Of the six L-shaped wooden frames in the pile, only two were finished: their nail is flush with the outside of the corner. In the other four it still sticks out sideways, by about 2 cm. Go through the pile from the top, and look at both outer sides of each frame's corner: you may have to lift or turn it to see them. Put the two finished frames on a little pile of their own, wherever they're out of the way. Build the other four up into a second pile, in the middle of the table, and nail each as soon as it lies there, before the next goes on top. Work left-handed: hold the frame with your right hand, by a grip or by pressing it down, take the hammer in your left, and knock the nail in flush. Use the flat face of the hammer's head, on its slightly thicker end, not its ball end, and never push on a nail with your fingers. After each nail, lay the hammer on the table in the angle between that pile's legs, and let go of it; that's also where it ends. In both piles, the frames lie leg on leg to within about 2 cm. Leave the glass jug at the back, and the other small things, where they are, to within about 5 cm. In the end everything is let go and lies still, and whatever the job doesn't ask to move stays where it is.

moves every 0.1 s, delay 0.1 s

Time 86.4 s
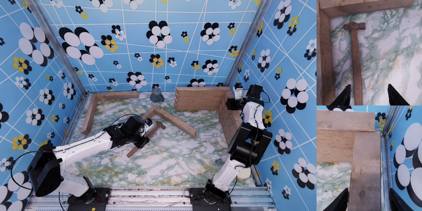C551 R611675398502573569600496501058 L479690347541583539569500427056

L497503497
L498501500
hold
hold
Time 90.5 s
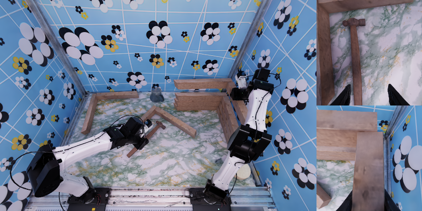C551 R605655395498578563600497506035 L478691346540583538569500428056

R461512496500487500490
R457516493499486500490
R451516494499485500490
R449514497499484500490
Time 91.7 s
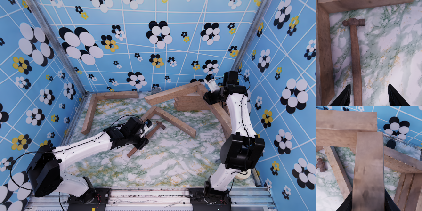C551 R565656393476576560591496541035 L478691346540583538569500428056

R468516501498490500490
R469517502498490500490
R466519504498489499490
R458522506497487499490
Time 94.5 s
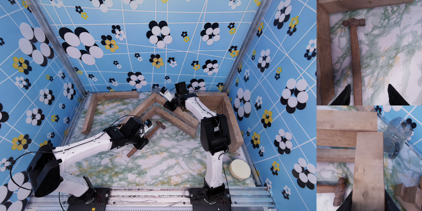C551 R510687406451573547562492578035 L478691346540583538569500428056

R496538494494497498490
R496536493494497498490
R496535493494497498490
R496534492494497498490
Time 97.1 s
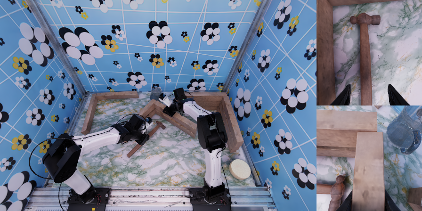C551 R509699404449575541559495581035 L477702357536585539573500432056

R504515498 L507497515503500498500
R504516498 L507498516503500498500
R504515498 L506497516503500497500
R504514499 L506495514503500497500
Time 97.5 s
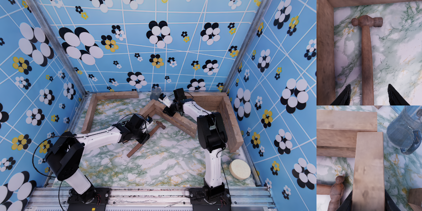C551 R509700404449575542559495581035 L478704359536584540574500433056

R504514498 L506494512503500497500
R504514498 L507493509503501498500
R504514498 L506493509503501498500
R503513498 L506493508502501498500
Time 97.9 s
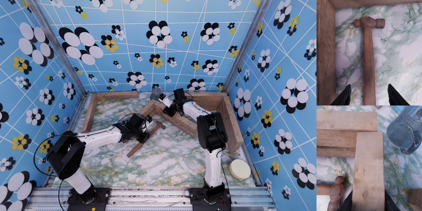C551 R509700404449575542559495581035 L478704360536584540574500433056

R502510499 L506494508
R502508499 L505495507
R502506499 L502497504
R502506499 L501499502
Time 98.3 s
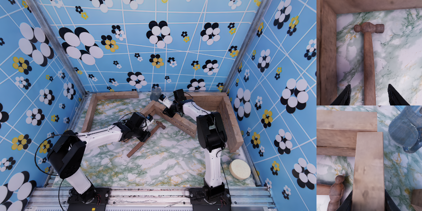C551 R509702404449575541558496581035 L479703362538583541574500432056

R502506499
R502505499
R502505499
R502505499
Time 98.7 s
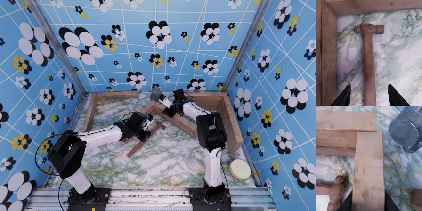C551 R509702404448575541559496581035 L479702363538583541574500432056

R502504499
R502503499
R502504499
R501503499
R501503499
R502503499
R502503499
R502503499
R501503499
R501503499
R502503499
R502503499
R502503499 L503508504
R501503499 L507515508
R501503499 L510524512
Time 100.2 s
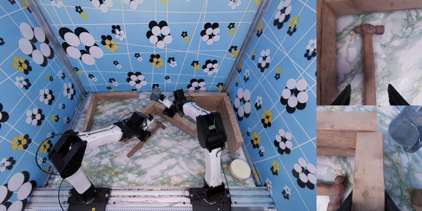C551 R509702404448575541559496581035 L480704363538583541574500432056

R501503499 L512525514
R502502499 L511518513
R502503499 L511512513503499498500
R502503499 L510508511503499498500
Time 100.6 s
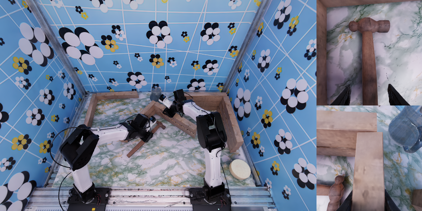C551 R509702404448575541559496581035 L482713366537584540574500432056

R501502499 L509508510
R501502499 L508508507
R501502499 L506505505
R502502499 L505504504501500499494
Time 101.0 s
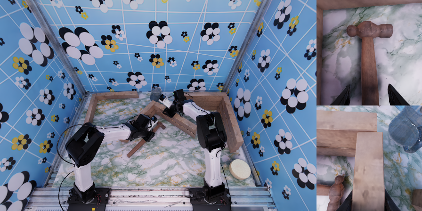C551 R509702404448575541559496581035 L485716369537583541574500432056

R502502499 L505504504501500499494
R501502499 L505506504
R501502499 L505508503
R501502499 L504506502
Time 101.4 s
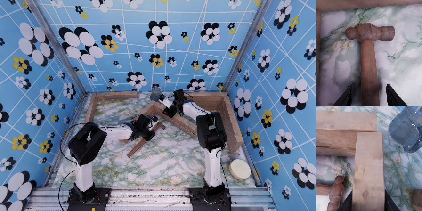C551 R509702404448575541559496581035 L486717370538583541573500432051

R501502499 L503503501
R501502499 L503500500
R501502499 L502499500
R502502499
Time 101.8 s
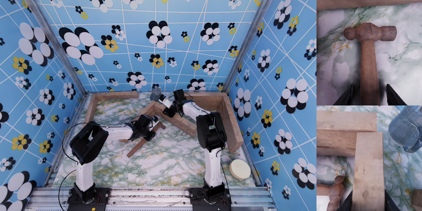C551 R509702404448575541559496581035 L486719371538583541573500432051

R501502499
R501502499
R501502499
R502502499
R501502499
R501502499
R501502499
R501502499
hold
R500502499
R500501499
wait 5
L499501500500500501460
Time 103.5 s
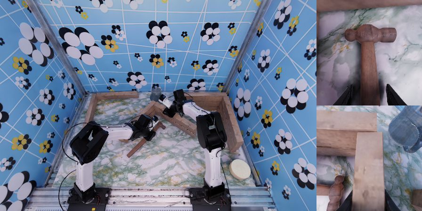C551 R509702404449575541559496581035 L486718371538582542574500432051

L500501500500500501460
L499501500500500501469
L499501500500499501475
L499501500500499501475
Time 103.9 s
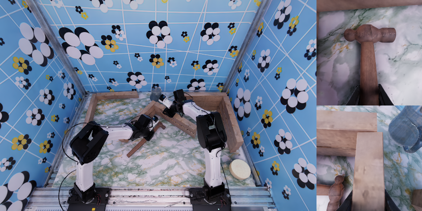C551 R509702404449575541559496581035 L487718371538582542574500432026

L499501500500499501475
L498492500
L497483499
L493467494
L490452489
L487438484
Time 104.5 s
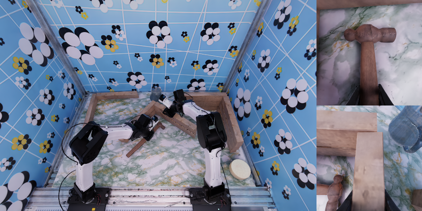C551 R509702404449575541559496581035 L485717370536584540574500433026

L490426485504501496490
L495419489506501494490
L498419491506501493490
L501429495505501494490
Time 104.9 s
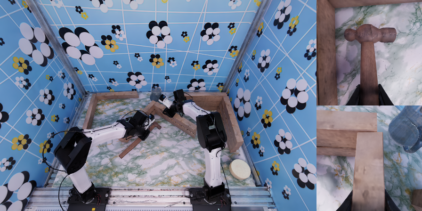C551 R509702404449575541559496581035 L479703363532587538575501434026

L504437497505501494490
L505452499505501494490
L506462501505501493490
L508467503506501493490
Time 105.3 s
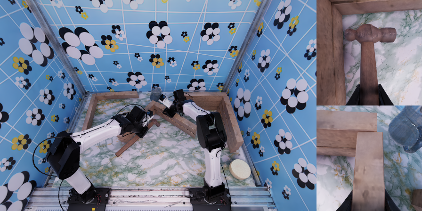C551 R509702404449575541559496581035 L477694361531588537575501434026

L510466505507501492490
L511465507508501491490
L512464508509501491490
L512467508508501491490
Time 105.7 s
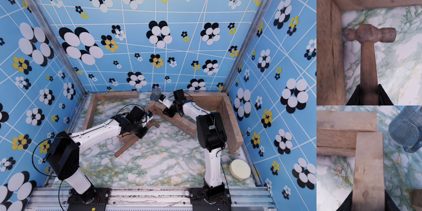C551 R509702404449575541559496581035 L477693361531588536575501434026

L510475506507501493490
L508487505504501495490
L505498502
L502503501
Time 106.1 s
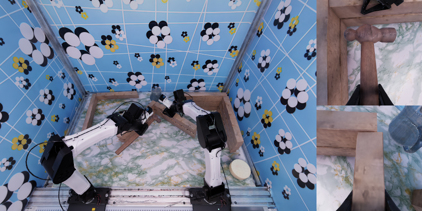C551 R509702404449575541559496581035 L479685362536583542575501433026

L502503501
L501503501
L500504500
L500504500
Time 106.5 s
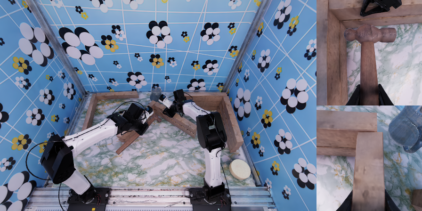C551 R509702404449575541559496581035 L479684363537582543574501433026

L499504500
L499505500
L499505499
L499504500
L499505499
L499505499
L499504499
L499504499
L499503499
L499503499
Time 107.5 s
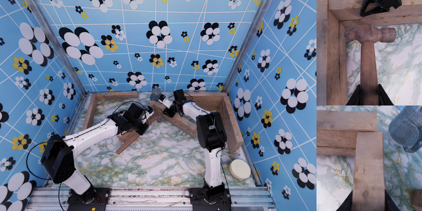C551 R509702404449575541559496581035 L480685363537582542574501433026

L499502499
L499502499
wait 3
L496497504
L493494507
L485488517500498501490
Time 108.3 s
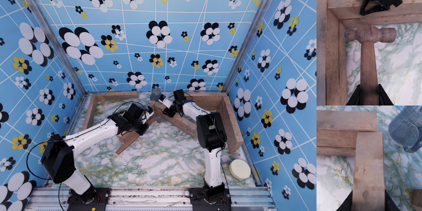C551 R509702404449575541559496581035 L479685363537583542574500433026

L478482526500497501490
L474478535501496502490
L473478537501497501490
L476482532501499502490
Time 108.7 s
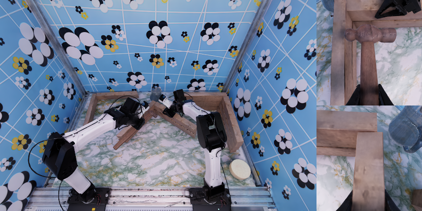C551 R509702404449575541559496581035 L473682371534583544578501438026

L478489530499500502490
L479492530499500502490
L479493531499500502490
L479492533500499501490
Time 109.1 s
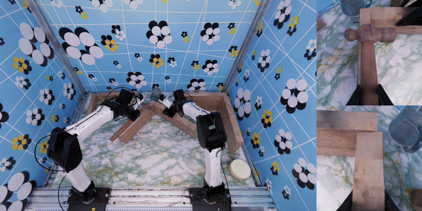C551 R509702404449575541559496581035 L465681383531584545581502441026

L480491535500499501490
L482491535500499501490
L483496535
L484502534500500501490
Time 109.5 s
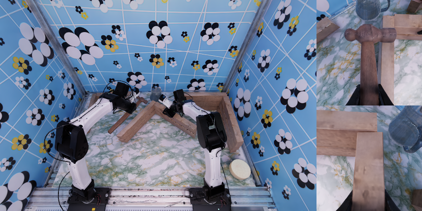C551 R509702404449575541559496581035 L458681396528584547583504445026

L486504529499500501490
L488512526
L490515523500500500490
L492516521
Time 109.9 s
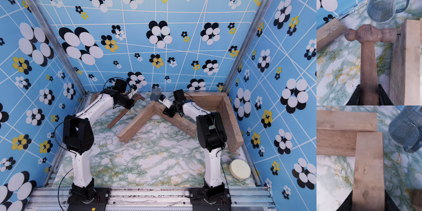C551 R509702404449575541559496581035 L453686406525585546585504447026

L496506517
L499502516503501499490
L500498515505501498490
L501497516505501498490
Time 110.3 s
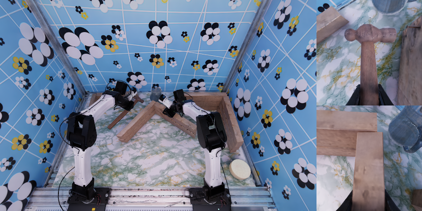C551 R509702404449575541559496581035 L451695409523587544585504448026

L500499514504501498490
L498502512503501499490
L498500510503501499490
L499498508503501499490
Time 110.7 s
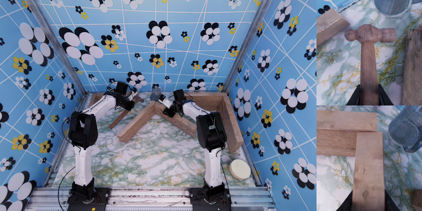C551 R509702404449575541559496581035 L451697412523586545585504448026

L499498507503501499490
L499501505
L499505504
L498506502
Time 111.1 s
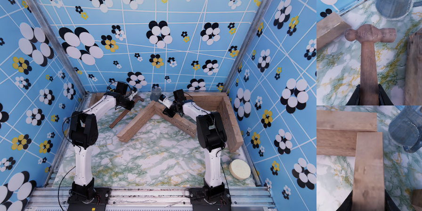C551 R509702404449575541559496581035 L451698413524585547585505448026

L498504501
L498501501
L498498501
L498498502
